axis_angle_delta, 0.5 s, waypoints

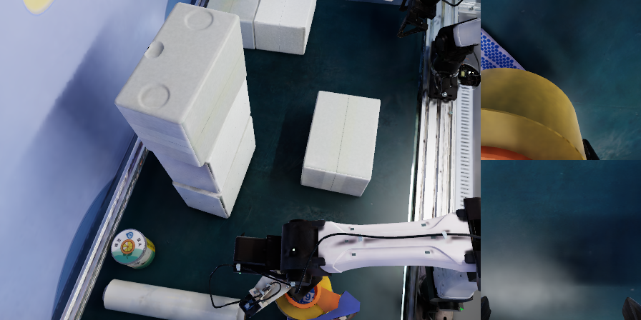R 132 -411 82, 39 1 -92, 0 -100 -1, 95. L 312 361 107, 6 2 -100, 81 -58 4, 33. Camera 304 477 896, 19 -40 -90, -96 -25 -10

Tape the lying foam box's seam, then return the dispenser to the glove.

right position: -0.6 -0.1 0.3; rotation: -0.16 0.97 -0.18 1.6; gripper: 9.6
left position: -2.4 0.6 -4.3; rotation: -0.19 0.98 0.08 3.6; gripper: 2.0
